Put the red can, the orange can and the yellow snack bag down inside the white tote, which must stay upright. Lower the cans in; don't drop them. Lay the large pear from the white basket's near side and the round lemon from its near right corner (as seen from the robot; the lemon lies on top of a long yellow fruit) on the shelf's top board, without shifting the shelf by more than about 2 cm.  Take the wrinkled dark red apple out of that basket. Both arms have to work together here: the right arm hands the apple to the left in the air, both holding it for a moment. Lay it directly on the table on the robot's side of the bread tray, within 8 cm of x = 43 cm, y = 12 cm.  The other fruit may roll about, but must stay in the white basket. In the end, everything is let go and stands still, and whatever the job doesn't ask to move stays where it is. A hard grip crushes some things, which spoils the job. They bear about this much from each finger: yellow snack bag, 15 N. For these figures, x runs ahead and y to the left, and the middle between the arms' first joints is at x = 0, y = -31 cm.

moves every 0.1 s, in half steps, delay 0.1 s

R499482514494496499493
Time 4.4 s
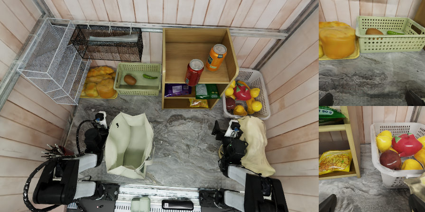C565 R591704320516524596599501484093 L432707333519528594598493482094

R498464526486492499493
R504432544478486498484
R507412554472480498487
R514428551458476500493
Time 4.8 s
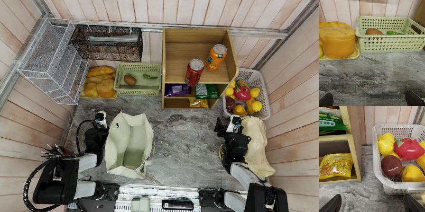C565 R591696325513528595599500487078 L432707333519528594598493482094

R513456539444472501500
R523486530436468505500
R528508528432466508500
R536540527433464512500
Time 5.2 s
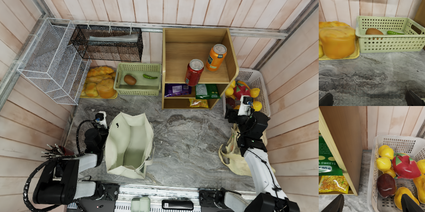C565 R598680336505543590600497496074 L432707333519528594598493482094

R534554527435464516500
R515548509451470514500
R511550507457470516500
R513548509461470517500
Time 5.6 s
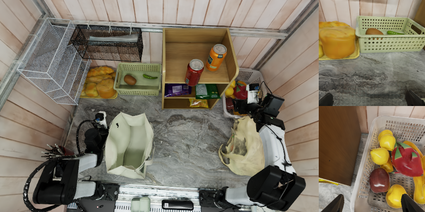C565 R607685344492565575600502508074 L432707333519528594598493482094

R520536518469474517500
R525550516467476517512
R519558508465474519512
R517552509469474519507
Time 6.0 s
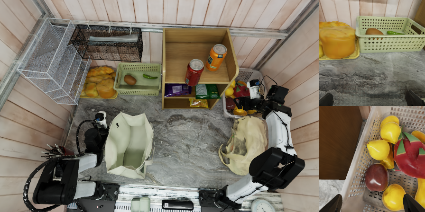C565 R613692350482575563598510517082 L432707333519528594598493482094

R514558499470476521500
R507556485472480522500
R503548484474482520500
R496540480478484520500
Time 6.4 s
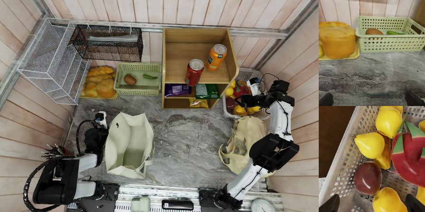C565 R619701354473581551596517523086 L432707333519528594598493482094

R494532478481486518500
R490526477485488517500
R490520477487490517500
R490518479489490515500
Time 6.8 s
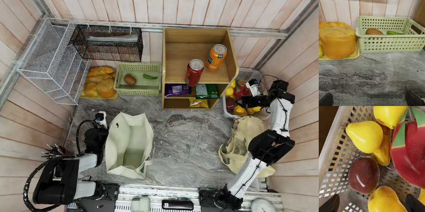C565 R621707354467584544594523527086 L432707333519528594598493482094

R493518483489492515500
R491518483489492515500
R491518483489492515500
R488514481491494515500
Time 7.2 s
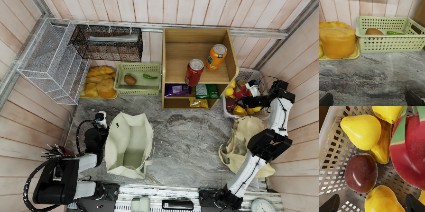C565 R622709354465584541593525528086 L432707333519528594598493482094

R486510479493496515500
R484504481493496513500
R485502483495496512500
R485502483495496512500
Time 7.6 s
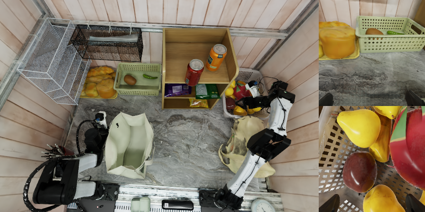C565 R623711353464585539592526529086 L432708333519528594598493482094

R487502485495498512500
R489502489495498510500
R493502493497498508500
R494502497
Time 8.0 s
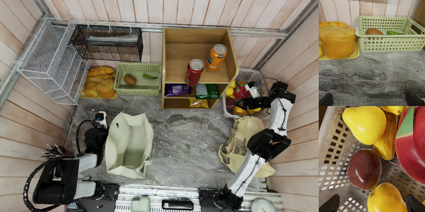C565 R622711352460584538591530529086 L432708333519528594598493482094

R496500496
hold
hold
hold
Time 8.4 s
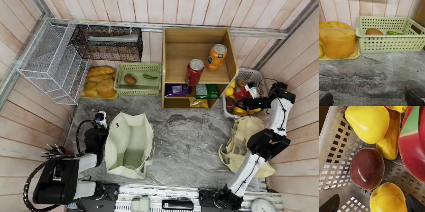C565 R621711351458583537590532530086 L432708333519528594598493482094

hold
R493508507497500490500
R485516511493498485500
R475530516488496475500
R466536523485496469500
R470546525488498473500
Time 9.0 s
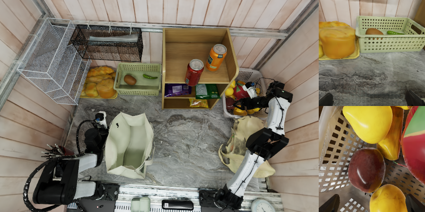C565 R619713352461586533591529531086 L432708333519528594598493482094

R482550520490500479500
R497548514493504485500
R507540513495506486500
R509534509497506488500
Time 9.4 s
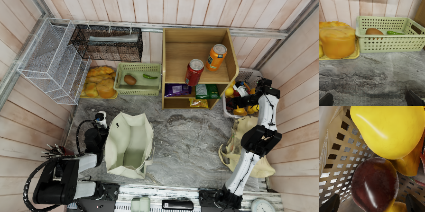C565 R613718355467590529591523534086 L432708333519528594598493482094

R505536508495506490500
R501536506495506492500
R499526512497504492500
R497528510498504494500
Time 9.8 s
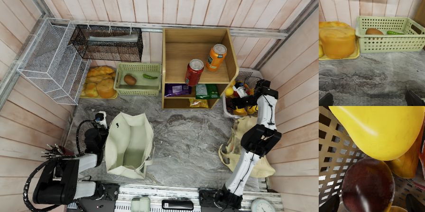C565 R614721355468590529592522532086 L432708333519528594598493482094

R495528510498504494500
R497526508498504494500
R499524506498502494500
R498518504498502494500
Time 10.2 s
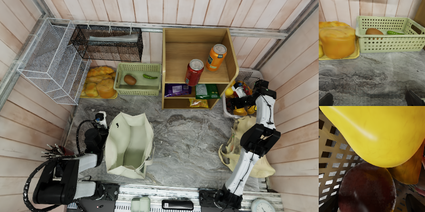C565 R613723356469590529592522532086 L432708333519528594598493482094

R500518504498502494500
R500518504496502494500
R500516504496502494500
R500516502498502494500
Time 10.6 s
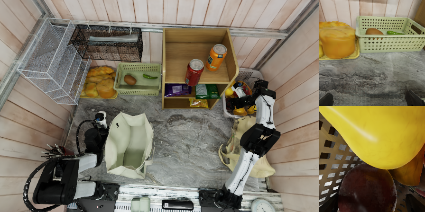C565 R613724356469591529592521532086 L432708333519528594598493482094

R502508504
hold
R500494502
R500494500
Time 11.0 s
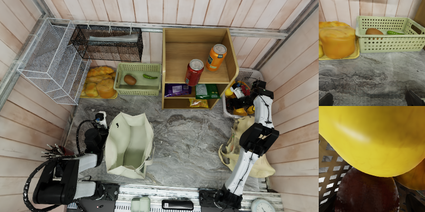C565 R613726357471592528593520531086 L432708333519528594598493482094

R498492500
R498492500
R498492500
R498492500
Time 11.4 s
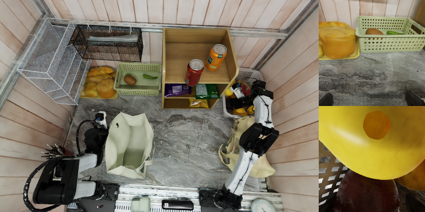C565 R613726357472592528593519531086 L432708333519528594598493482094

R498492500
R498492500
R498492500500500502495 L483496511
R498492500500500502495 L468492521502502502500
R498490500500500502492 L454482530504504504500
R500490500500500500492 L457470538509510507500
R502490500502500500492 L463452537515516511500
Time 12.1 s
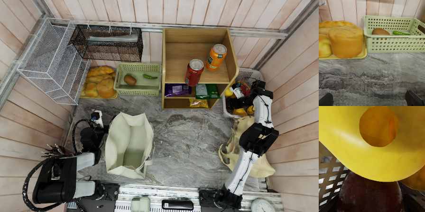C565 R613726356471592527593520531077 L425707335516528595599493485094

R502490502502500500492 L467442533517520513500
R502490504502500500492 L476428524519526516500
R502490504502500500492 L483414517524530520500
R502492504504500500492 L497426510520526518500
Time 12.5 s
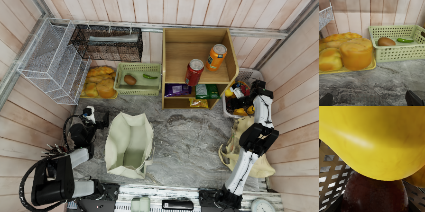C565 R613725356471592527593520531068 L417700339520522596598499480094

R502500502502500500492 L506414501524526520500
R500502500500500500492 L512410495526528522500
R500502500500500500495 L508418495524524518500
R498480498502500502506 L511404493528526522500
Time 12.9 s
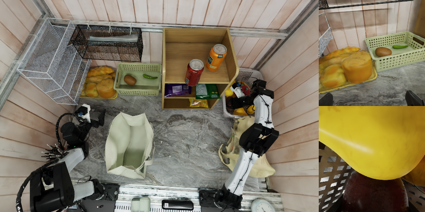C565 R613725357472592528593519531065 L416690339528514595595509471094

R494460497 L521398488528528524500
R496436494506502501500 L530386479532532525500
R497410490508502501500 L536378475534532527500
R503386486514502501500 L546386472532534527500
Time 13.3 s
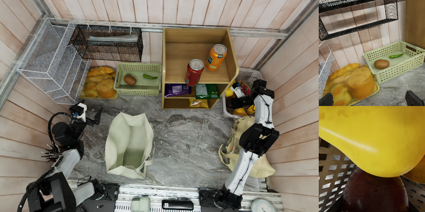C565 R612722356471592528593520531065 L418676337538504592590523462094

R506374479516502503500 L550394470530534528500
R499364466523500506500 L556400469530534528500
R492362453525500512500 L560404469530534526500
R478380448525496514500 L560418473526530524500
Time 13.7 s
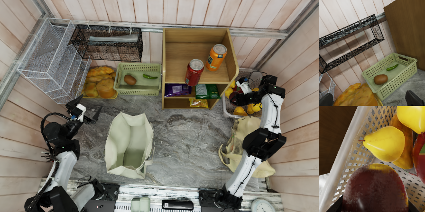C565 R612704354470588536593518531065 L424660333551495586579541455094

R467396461529494514500 L558430475524528520500
R461416469531492511500 L556440477522526518500
R470448482523492510500 L541456483515518513500
R469448485525492510500 L543456484515518513500
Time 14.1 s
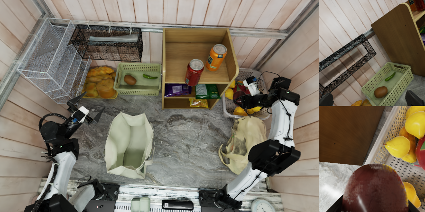C565 R607687345464581546592521534065 L432651330563491577568553450094

R464446483529492510500 L549456484517518513500
R453440472531492511500 L557452481519520514500
R464440481529494508500 L545458484517516513500
R459436487531494509500 L545460484517516513500
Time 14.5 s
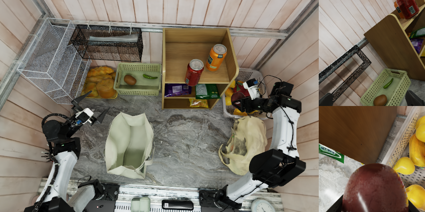C565 R600681340459574553589522539065 L439648328570490571561560448094

R451444488531494511500 L549464486519518512500
R436450479529492516500 L559464483519520512500
R449456488525494512500 L547468488517516511500
R441448495529492512500 L547468490517516511500
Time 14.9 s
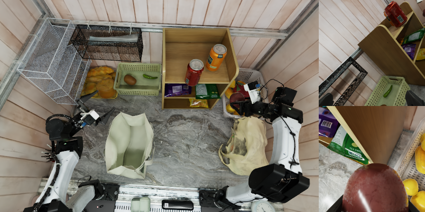C565 R593673335454565561588521544065 L447645325577489563553567448094

R436450497529490514500 L551472490519516510500
R425454490529490516500 L561474491519520512500
R442458497525492512500 L548480494515516509500
R440456499529492512500 L548480496517516511500
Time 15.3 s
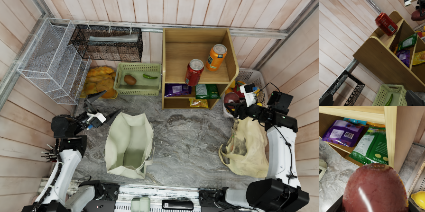C565 R583667332448555566584520550065 L456642323583488555544573449094

R436454501529490514500 L552482496517516511500
R421458497529488516500 L564480493519520510500
R440460501527490512500 L550482496515516509500
R440456503529490512500 L548486496515516509500
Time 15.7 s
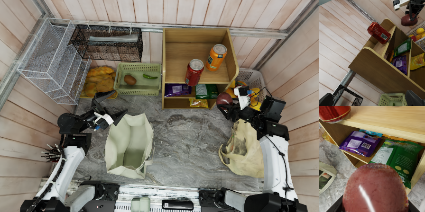C565 R572662330442544568580520556065 L464641322588488546536579451094

R438454503529490514500 L554486497515516509500
R424454498531488515500 L566488496517520511500
R440458499527490512500 L550490498513516509500
R442452501529490514500 L550492500513516509500
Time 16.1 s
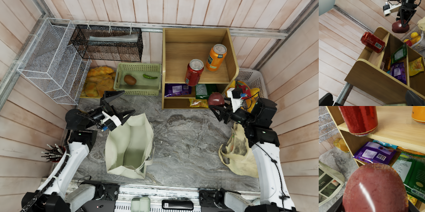C565 R561658328435533568575518563065 L473640321592489536528584454094

R438450501529490514500 L554494499513518509500
R423452496531488515500 L568494496513522509500
R440458497527492512500 L552496498511518507500
R444454499529494514500 L550496498511516507500
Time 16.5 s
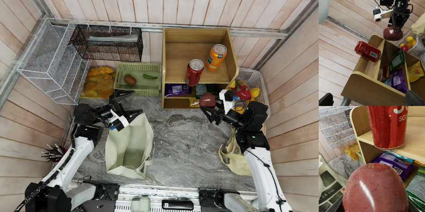C565 R549654326427521566569517571065 L482640321596491527520588458094

R442450499531494515500 L554496499513518507500
R429450496534492517500 L566496498513522509500
R450456500527498514500 L552498498509516507500
R458454502529500514500 L546500498509516507500
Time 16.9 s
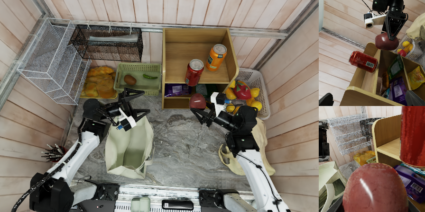C565 R537650323421510560561514578065 L490641320598492517514591462094

R462456503527502514500 L542500498509514507500
R458460502525500514500 L546500500509516507500
R462466503523500512500 L542502498504514506500
R479474510519504510500 L530502497502510504500
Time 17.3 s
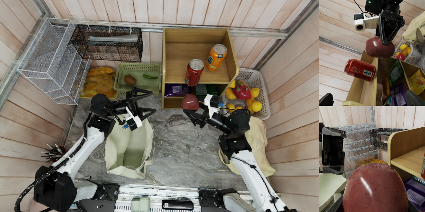C565 R529646320417499556556509583065 L497641320599494509509594466094

R485484513515506509500 L524500498502508504500
R487492517511506509500 L522498500502508504500
R485494517509506509500 L524496500502508504500
R488498519507506507500 L524498500500508504500
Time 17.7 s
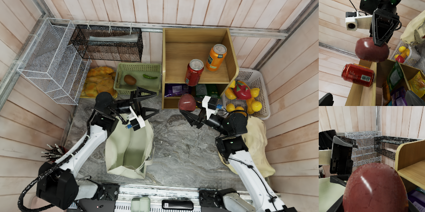C565 R525642319416493553553505584065 L500642320600495506506595469094

R487498517507506507500 L522500500500508504500
R487498517507506507500 L522500500500508504500
R487500517507506507500 L522500500500508504500
R494502521504508506500 L516500499498506502500
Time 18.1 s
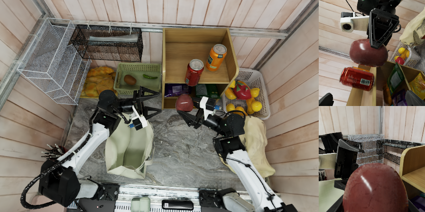C565 R522641318415489551551503586065 L502642320600496503505595471094

R500504522502510506500 L512498499
R502504524502510504500 L508498499
R502506522500510504500 L508498499
R502508522500510504500 L508498499
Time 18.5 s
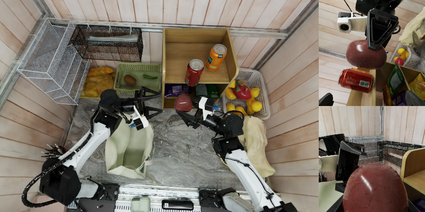C565 R521640318415488551551503586065 L503642319600496502504596471094

R502508522500510504500 L508498499
R504508520500508504500 L506496499
R503504514 L504498500
R502498506
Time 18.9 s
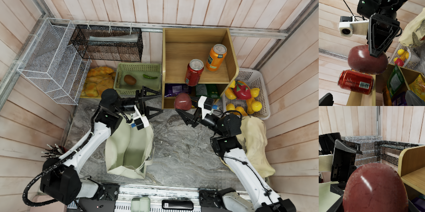C565 R522642320417487554554504584065 L504642319600497501503596471094

R502494500
hold
hold
hold
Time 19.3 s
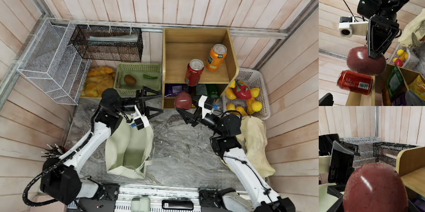C565 R522641321418486555555503583065 L504642319600497501503595470094

hold
L520494502506500499500
L542490502512500499500
L564486503518498496500
L567490506520494496500
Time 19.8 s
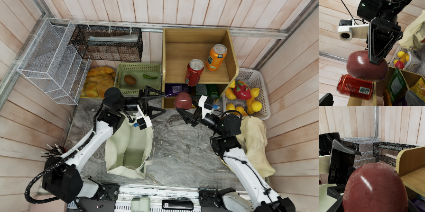C565 R522641321418486555555503583065 L509641318600497498503596472094

L555492511518490496500
L544494516516488499500
L536494517512488499500
L532494517508490499500
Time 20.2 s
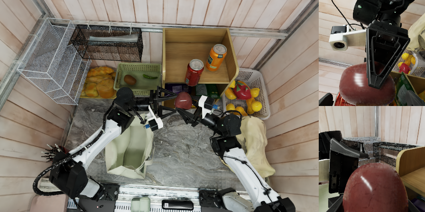C565 R522641321418486555555503583065 L519640318600496497503598478094

L525498516506492499500
L517500515504492500500
L515500513504492500500
L515498511504494500500
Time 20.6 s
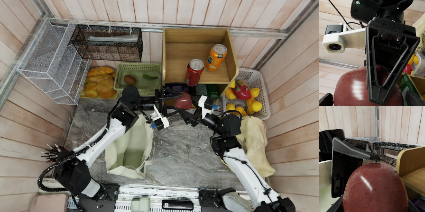C565 R522641321417486555555503584065 L523640319600496498503598479094

L517496509506494498500
L517496509504494498500
L515498509504494500500
L509494509506494498500
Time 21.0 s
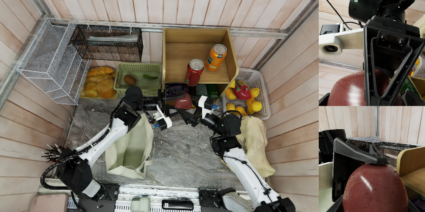C565 R522641321417486555555503584065 L526640319600496498503598479094

L503494510506494498500
L499496508506494498500
L499496508506494499500
L499496508506494499500
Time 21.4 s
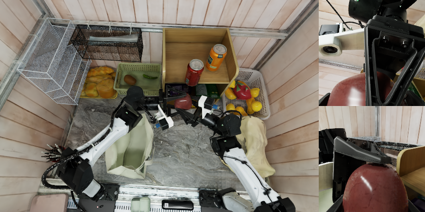C565 R522641321417487555555504584065 L527640319600496499504598479094

L499496508504494500500
L499496506504496498500
L498496504
L498496502
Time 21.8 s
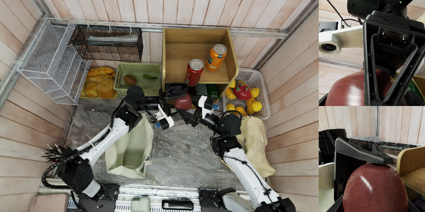C565 R522641321417486555555503584065 L527640320600496501504598480094

L498496500
L498496500
hold
hold
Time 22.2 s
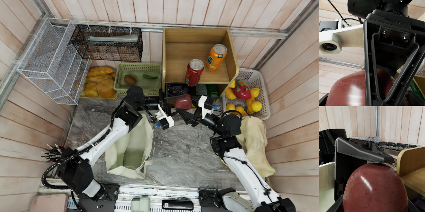C565 R522641321417486555555503584065 L527639320600496501504598481094

L500498500500500500495
L500500500500500500495
L500502500500500500493
L500502500500500500493
